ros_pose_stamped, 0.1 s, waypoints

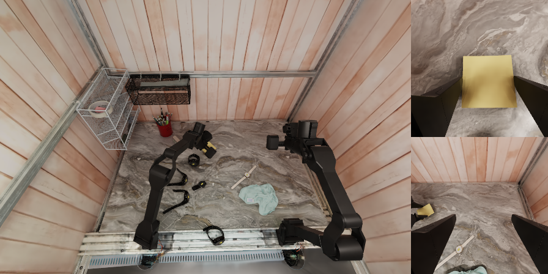R 352 -299 292, 78 3 -63, 1 -100 -3, 86. L 495 35 35, 36 -42 -84, -77 -63 -2, 70. Camera -112 57 892, 63 -1 -78, -2 -100 0
right_pose: {position: {x: 0.3524, y: -0.2991, z: 0.2916}, orientation: {x: -0.902, y: -0.001, z: -0.431, w: 0.015}}
right_gripper: {position: 0.0855}
left_pose: {position: {x: 0.4946, y: 0.0346, z: 0.0346}, orientation: {x: 0.865, y: -0.413, z: 0.262, w: 0.115}}
left_gripper: {position: 0.0700}

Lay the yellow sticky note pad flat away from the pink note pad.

left_pose: {position: {x: 0.4678, y: 0.0033, z: 0.0206}, orientation: {x: 0.862, y: -0.416, z: 0.265, w: 0.117}}
left_gripper: {position: 0.0520}
